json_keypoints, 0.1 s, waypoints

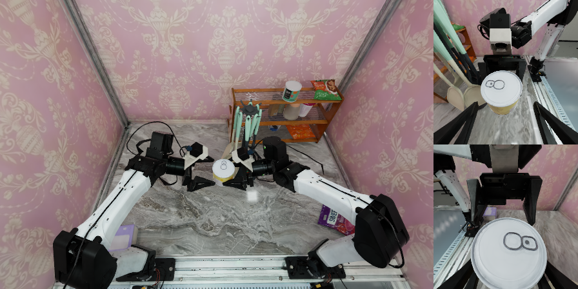R 248 21 246, -6 97 -22, 100 6 -1, 73. L 241 71 278, 3 -95 -32, -100 -4 1, 89. Camera -121 60 857, 63 -1 -77, -1 -100 1
{"right": {"points": [255.2, -95.6, 272.8, 202.2, 18.7, 246.8, 294.8, 23.8, 246.0]}, "left": {"points": [237.2, 184.5, 316.0, 186.4, 68.8, 278.7, 295.1, 72.7, 277.2]}}

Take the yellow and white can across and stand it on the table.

{"right": {"points": [255.1, -95.7, 272.5, 207.6, 19.0, 246.6, 289.4, 23.5, 246.4]}, "left": {"points": [242.0, 165.3, 318.9, 194.6, 48.2, 281.3, 303.0, 55.3, 279.5]}}
